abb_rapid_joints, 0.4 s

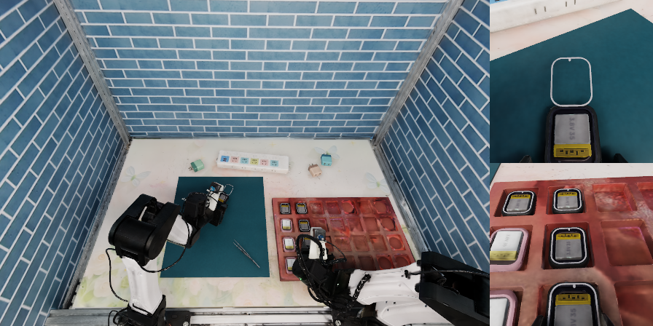R joints 63 75 11 12 51 46, 219 -168 39, 87 -2 -50, -2 -100 -1, 36. L joints -19 110 33 45 8 5, 394 142 16, 74 -41 -53, -48 -88 0, 55. Camera -121 65 881, 64 -2 -77, -1 -100 2
T_ROB_R: MoveAbsJ [63.0,74.6,11.1,11.7,51.3,45.7], vmax, fine, tool0;
T_ROB_R: g_MoveTo 35.6;
T_ROB_L: MoveAbsJ [-19.2,110.0,32.7,45.5,7.6,4.9], vmax, fine, tool0;
T_ROB_L: g_MoveTo 55.3;

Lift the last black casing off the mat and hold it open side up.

T_ROB_R: MoveAbsJ [62.9,75.6,11.3,12.6,49.6,44.4], vmax, fine, tool0;
T_ROB_R: g_MoveTo 31.5;
T_ROB_L: MoveAbsJ [-19.8,111.8,34.0,47.6,6.9,4.3], vmax, fine, tool0;
T_ROB_L: g_MoveTo 55.0;
